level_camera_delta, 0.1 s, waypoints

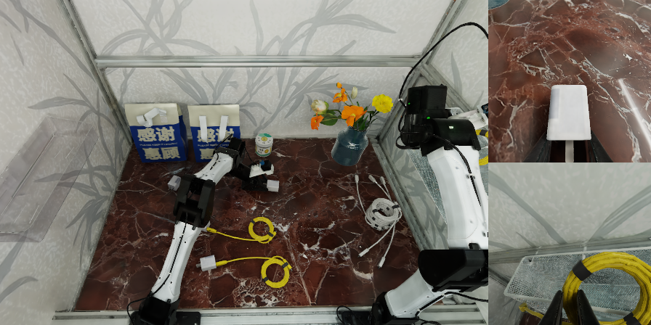R 548 449 461, 93 26 26, 18 29 -94, 15. L 88 856 587, 81 57 -13, -15 -1 -99, 35. Camera 875, 0 77 63, 100 -1 0

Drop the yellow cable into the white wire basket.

R570510485521526494485 L500499500500499500465
